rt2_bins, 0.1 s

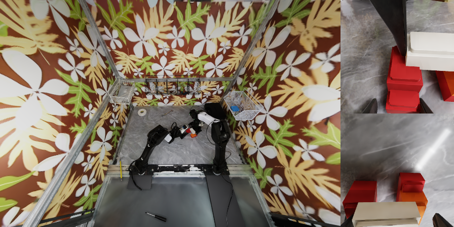R 339 -168 61, -11 3 -99, -86 -50 9, 82. L 357 -101 12, 44 -82 -37, -88 -48 2, 45. Camera -138 52 922, 64 2 -77, 0 -100 -2

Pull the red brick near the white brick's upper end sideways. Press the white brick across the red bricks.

0 129 127 139 128 128 128 27 127 130 129 128 128 128 131
